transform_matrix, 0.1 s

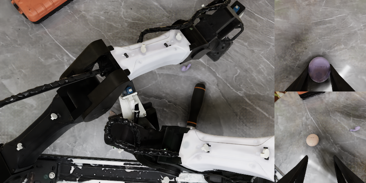R 164 45 59, 58 39 -71, 44 -89 -13, 62. L 398 -199 14, 46 -43 -78, -69 -73 0, 49. Camera -6 5 803, 29 2 -96, 6 -100 0
right matrix: 0.684 0.443 0.579 0.164 0.242 -0.887 0.392 0.045 0.688 -0.128 -0.714 0.059; gripper: 0.062
left matrix: 0.565 -0.686 0.459 0.398 -0.535 -0.728 -0.429 -0.199 0.628 -0.003 -0.778 0.014; gripper: 0.049

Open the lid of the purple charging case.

right matrix: 0.683 0.442 0.581 0.164 0.242 -0.888 0.391 0.045 0.689 -0.127 -0.714 0.059
left matrix: 0.580 -0.686 0.439 0.395 -0.550 -0.728 -0.409 -0.194 0.600 -0.004 -0.800 0.013; gripper: 0.007
